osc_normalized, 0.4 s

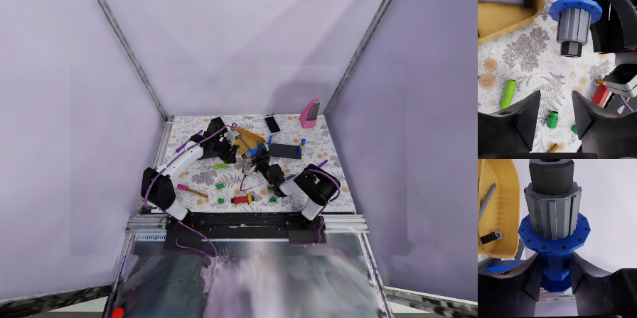R 347 -77 168, 86 52 2, -1 -2 100, 34. L 291 61 175, 19 -66 -72, -80 -53 27, 45. Camera -174 11 958, 51 2 -86, 1 -100 -2

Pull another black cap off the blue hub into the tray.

[0.000, 0.000, 0.000, 0.000, 0.000, 0.000, 1.00, 0.036, -0.146, 0.008, -0.027, 0.005, -0.045, -0.04]
